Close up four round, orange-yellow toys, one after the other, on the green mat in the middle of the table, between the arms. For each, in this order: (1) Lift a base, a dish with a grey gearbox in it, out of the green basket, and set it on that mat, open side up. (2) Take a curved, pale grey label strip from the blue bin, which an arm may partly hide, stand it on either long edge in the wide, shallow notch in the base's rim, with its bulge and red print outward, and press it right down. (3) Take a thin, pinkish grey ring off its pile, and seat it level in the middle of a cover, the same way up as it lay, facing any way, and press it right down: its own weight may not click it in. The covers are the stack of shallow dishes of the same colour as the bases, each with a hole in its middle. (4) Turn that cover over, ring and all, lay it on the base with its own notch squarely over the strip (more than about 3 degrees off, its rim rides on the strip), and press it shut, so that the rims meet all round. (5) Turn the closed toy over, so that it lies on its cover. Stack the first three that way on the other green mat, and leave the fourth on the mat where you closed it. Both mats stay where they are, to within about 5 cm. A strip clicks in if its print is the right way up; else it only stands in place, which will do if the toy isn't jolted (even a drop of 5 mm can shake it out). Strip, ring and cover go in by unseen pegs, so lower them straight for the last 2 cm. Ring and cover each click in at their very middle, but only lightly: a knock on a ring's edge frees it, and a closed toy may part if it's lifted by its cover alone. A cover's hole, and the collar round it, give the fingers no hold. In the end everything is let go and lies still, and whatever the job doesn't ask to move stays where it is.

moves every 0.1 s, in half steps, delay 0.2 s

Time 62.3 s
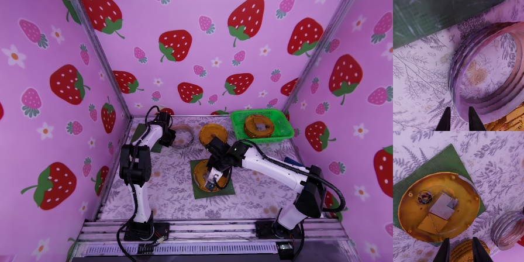C550 R517682337468594513414466537025 L462701395515594531540465585020

L504512505
L506514504
L505518502
L505518502
L506516499
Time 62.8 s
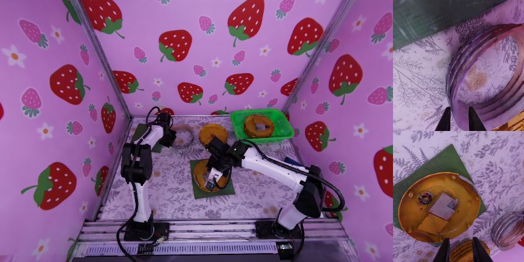C550 R517682337469594513414466537025 L462703397515594532540465584020

L506512498
L505510496
L507510495
L506510493
L506510493
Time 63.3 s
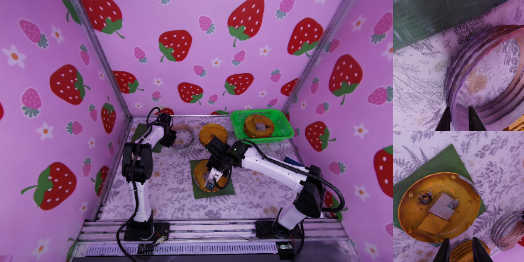C550 R517682337469594513414466537025 L462704398515593533540464584020

L505510491
L505510491
L503510492
L501510493
L499510492
L498508494
